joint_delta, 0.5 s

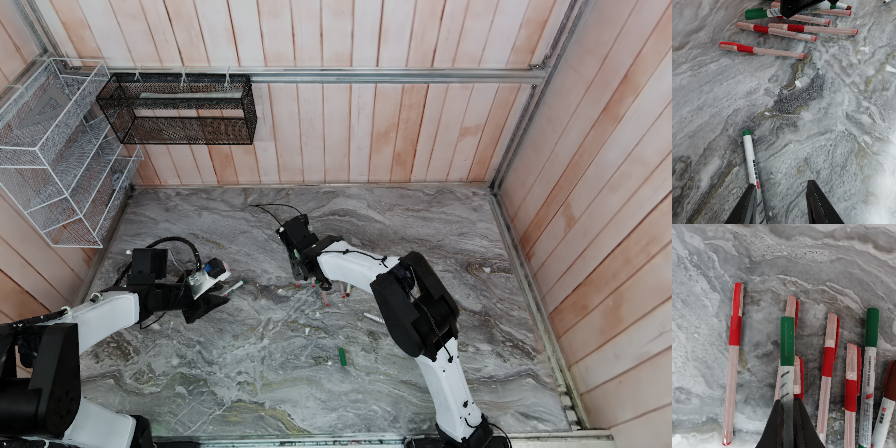R joints 40 124 90 -27 19 21, 431 -13 48, 56 5 -83, 22 -97 9, 9. L joints -1 87 41 -11 37 52, 329 198 71, 42 -61 -67, -87 -48 -12, 35. Camera -129 -61 878, 64 -1 -77, -2 -100 0

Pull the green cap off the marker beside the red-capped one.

R421268225687299270491 L355536479672476565501
